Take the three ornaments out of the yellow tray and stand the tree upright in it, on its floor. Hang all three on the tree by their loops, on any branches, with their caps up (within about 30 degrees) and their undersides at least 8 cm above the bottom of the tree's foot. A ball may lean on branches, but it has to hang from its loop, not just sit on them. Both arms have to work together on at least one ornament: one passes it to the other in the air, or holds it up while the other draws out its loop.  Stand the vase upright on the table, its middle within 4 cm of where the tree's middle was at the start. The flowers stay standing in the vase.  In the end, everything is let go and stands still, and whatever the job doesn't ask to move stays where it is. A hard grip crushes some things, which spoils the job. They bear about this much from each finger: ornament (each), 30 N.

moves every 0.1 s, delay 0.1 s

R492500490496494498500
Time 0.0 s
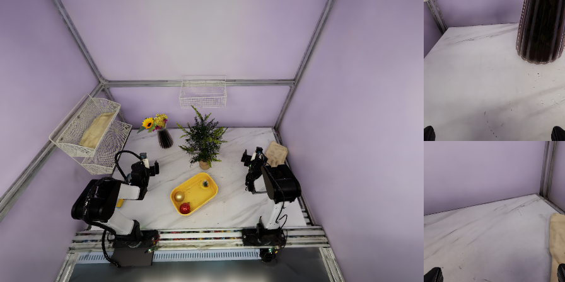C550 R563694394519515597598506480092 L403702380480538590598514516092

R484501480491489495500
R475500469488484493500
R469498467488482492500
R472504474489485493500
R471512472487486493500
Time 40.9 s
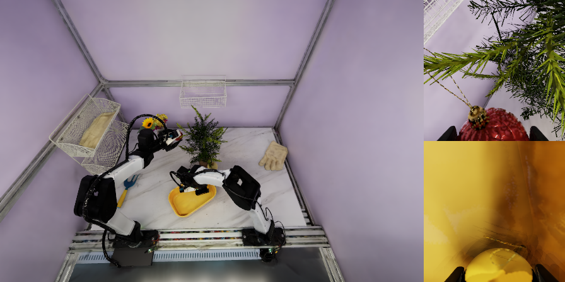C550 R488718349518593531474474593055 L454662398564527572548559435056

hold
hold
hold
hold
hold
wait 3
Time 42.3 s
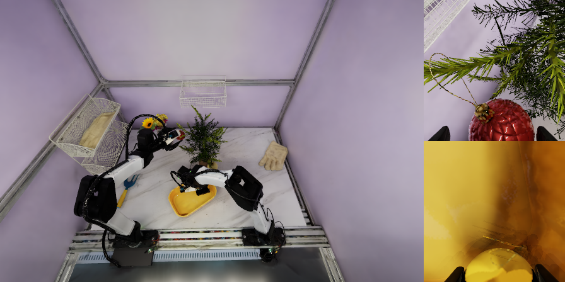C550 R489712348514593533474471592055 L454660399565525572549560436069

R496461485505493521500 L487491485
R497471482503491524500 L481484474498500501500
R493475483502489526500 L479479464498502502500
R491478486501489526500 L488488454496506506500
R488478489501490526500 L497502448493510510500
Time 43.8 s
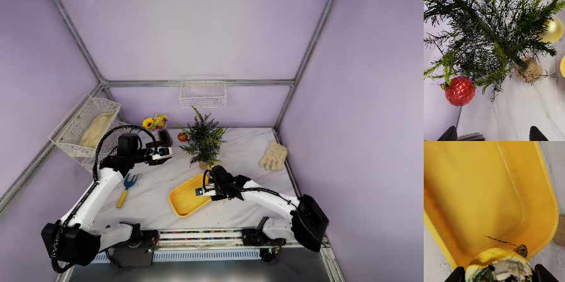C550 R497696334451583527484461591055 L450653362569552551512561421054

R484479491495492524500 L504513447489513514494
R481479491494492525500 L502515445488513515494
R481480492495493523500 L502514450489512513494
R478480492494493524500 L500514447488512514494
R475479491493493526500 L500515444487513514494
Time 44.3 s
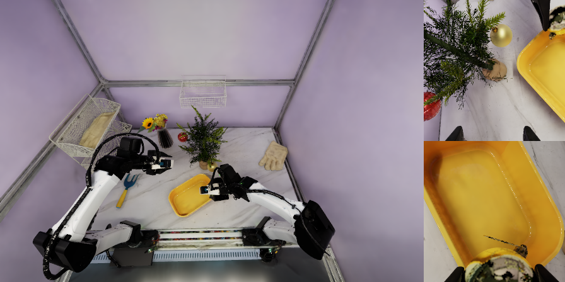C550 R496695332437575518488467594055 L453655348568564536494554416045

R477479493494494524500 L500513450488512513494
R475480491494494525500 L500515449487513513494
R471480490493493527500 L501518447486514514500
R474482491495493523500 L500516455488511512500
R473479491495492524500 L504523459488511512500
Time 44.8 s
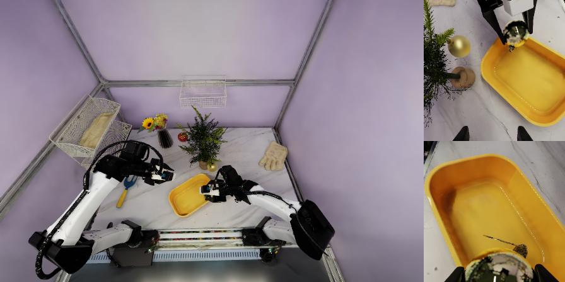C550 R490695328421560507491477597055 L457658331563576516472541413036

R471475491496492525500 L508530463488512513500
R473476490496492524500 L509530466489512512500
R471473488496490525500 L502526475490507510500
R468468485495488527500 L494519483492502508500
R466463483495486529500 L492513487494500506500
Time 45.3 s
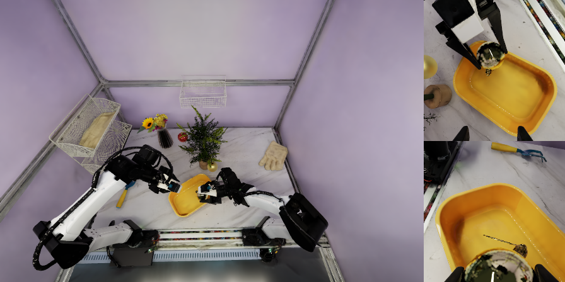C550 R483694326411545500492484598055 L461663325558581504459533415036

R466460483494485530500 L493513486494500506500
R467456485495485529500 L493512486494500506500
R471455488496485527500 L493512486494501505500
R476456489498486524500 L493510488495500504500
R479458493500487521500 L495506492496500503500
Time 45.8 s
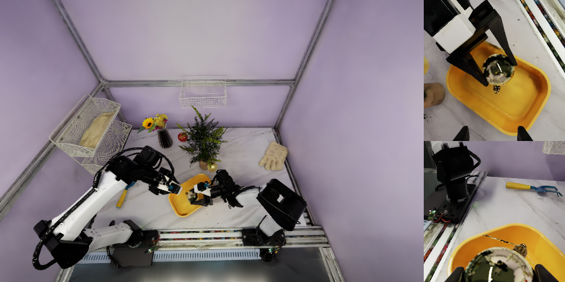C550 R472690322403520484483497598055 L460666322555584501458528414036

R481460495502488518500 L497502495
R484465496502489516500 L499499498
R487470495502490514500 L500498499
R488475495502491512500 L501498500
R489476495502491511500 L501498501
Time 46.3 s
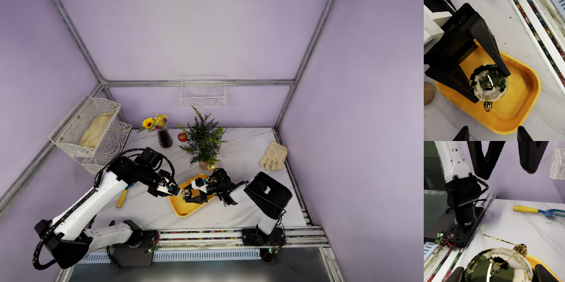C550 R467684323403507476475499597055 L459667321553585499458525413036

R489477495502491511500 L501498501
R492479495503493509500 L501498501
R495482494504494508500 L501498501
R497483494505495507500 L501498501
R497484494505496506500 L501498501
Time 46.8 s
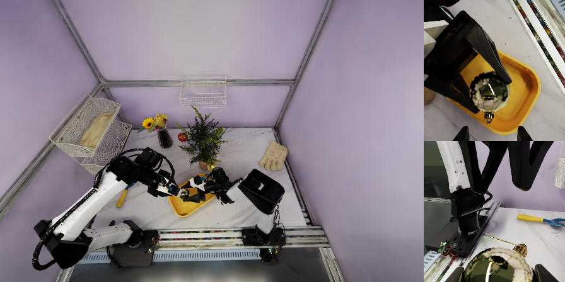C550 R465682323404502472472499596055 L459667321553585499458525413036

R497486495504496506500 L501498501
R497487495504496505500 L501498501
R498489497504497505500 L501498501
R499493498503498503500 L501498501
R500497498
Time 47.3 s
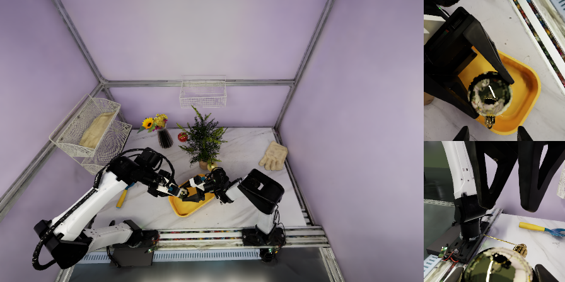C550 R464678322405499469469494595055 L459666321553585499458526413036

hold
hold
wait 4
L502502500500499500500
L505504500500498500500
L507506500499496501500
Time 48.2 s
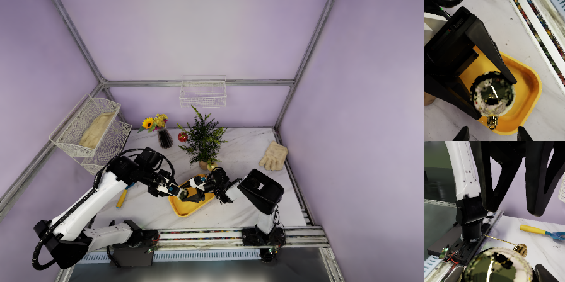C550 R464678321405498468468494595055 L460666321554584499458526413036

L506508500498495502500
L505512500498495502500
L504515501498496502500
L504517501498497502500
L504515501
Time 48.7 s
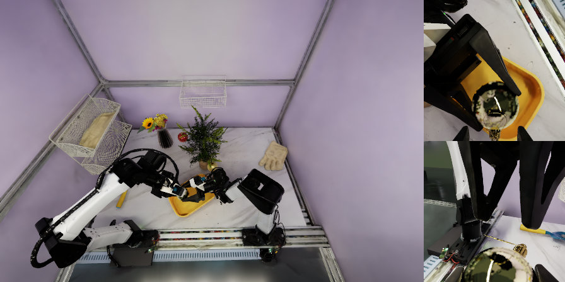C550 R464678321405498468468494595055 L463668321553584500461525412036

L503514501
L503515501
L503515501
L503515501
L501512501
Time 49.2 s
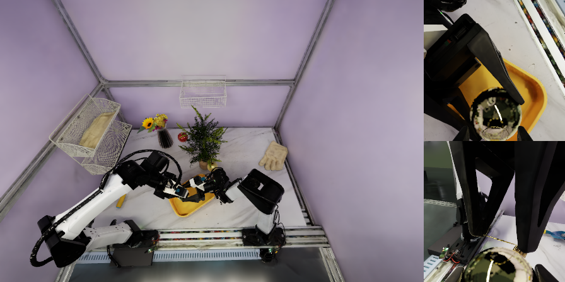C550 R464678321405499468468494595055 L465670321554584501461526411036

L500510501
L499509501499499502495
L498510500499500502495
L498510500499500502494
L498510499499500502494
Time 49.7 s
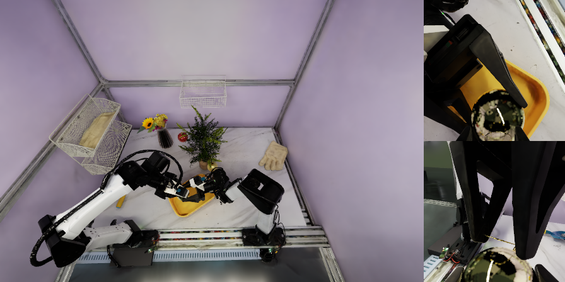C550 R464678321405499468468494595055 L465671321554584501462526411030

L498508500499500502494
L499504500499500501494
L500502500500500500494
L500502500500500500494
L500502501500500500495
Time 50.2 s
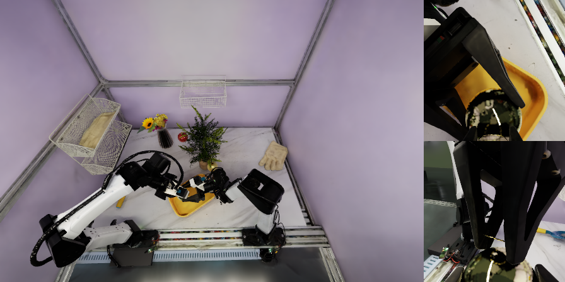C550 R464678321405499468468495595055 L465673321553585501462525411023

L500501501500500500495
L500500500500500500507
L500500501
L500500501
hold
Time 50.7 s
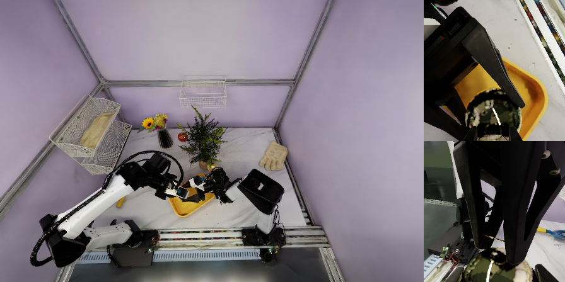C550 R464678321405499468468495595055 L465673321553585501462524411023

R500499500500500500514
R500499500500500500512
R500499500500500500507
hold
hold
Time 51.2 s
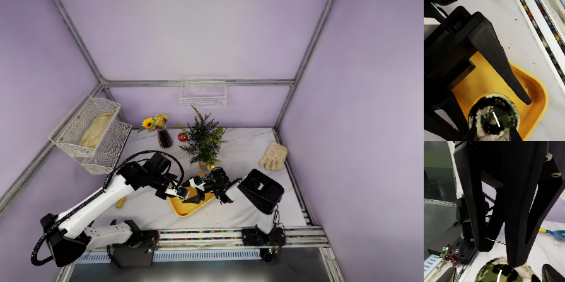C550 R464678321405499468468495595067 L465673321552585501462524411023

hold
R501499501500500500507
R501499501500500500507
R511500504
R521500508
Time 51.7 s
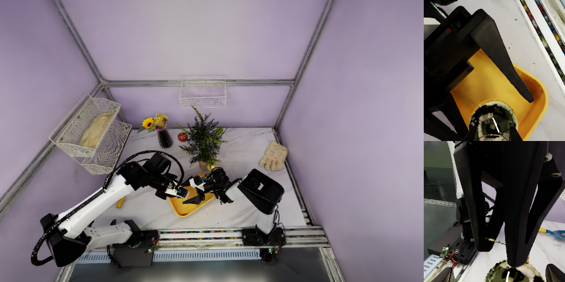C550 R464678321405499468468495595073 L465673321552585501462524411023

R534500510
R543499510500500500500
R532499503
R527489499506503500500 L498494506498494496500
R524481496510507500500 L496490513496488493500
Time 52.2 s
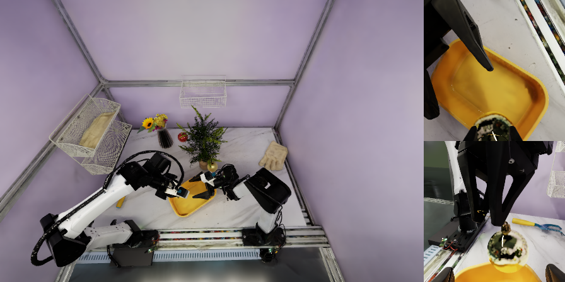C550 R475677327404499472472493596073 L465673321552585501462524411023

R527474499516512499500 L495483521495483489500
R527476505518515498500 L496478525494481486500
R524484511516516495495 L497471530494481485500
R522491515514517492495 L497465535494481484500
R522489520513516490494 L497459542495481483500
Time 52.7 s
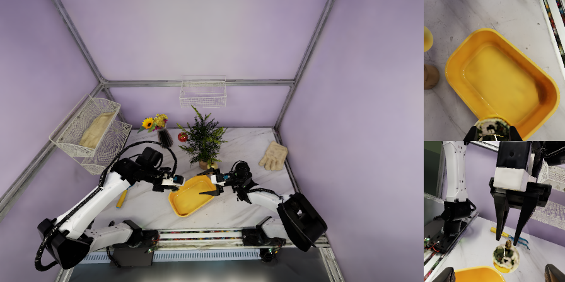C550 R486659326401500486487463592069 L460667332561579510488522403023

R522481523515516490494 L495460545493481483500
R524475527517515490494 L493460548493482483500
R525475528516514489494 L493459549493483482500
R524481529513512488494 L495465543492486483500
R523485528510510487494 L498471537492489484500
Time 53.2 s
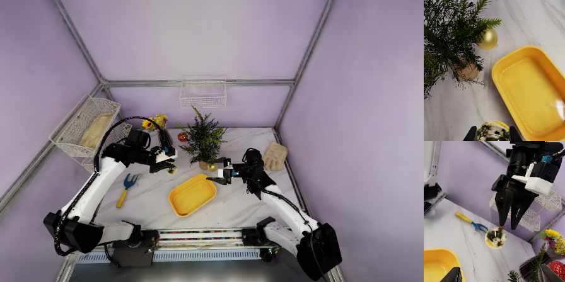C550 R495642337400506506501438578059 L455653352569568523517516403023

R522488526509509488494 L501475534492490485500
R514499518504506490494 L502482522494494488500
R514503520502505490494 L506487525493494489500
R515501525502505489494 L510491529492494489500
R518493532505506489494 L511492536491493489500
